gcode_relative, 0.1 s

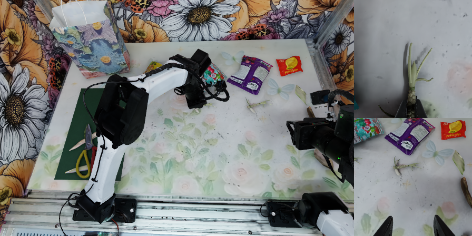R 234 -279 160, 73 11 -67, 14 -99 0, 46. L 384 -5 16, 2 -27 -96, -98 -20 3, 10. Camera -20 30 702, 45 7 -89, 3 -100 -6

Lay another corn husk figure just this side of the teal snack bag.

T1 G91 G1 X0.0 Y0.0 Z0.0 A0.0 B0.0 C0.0 S45.7
T2 G91 G1 X-0.3 Y-0.1 Z0.4 A0.0 B0.0 C0.0 S8.2
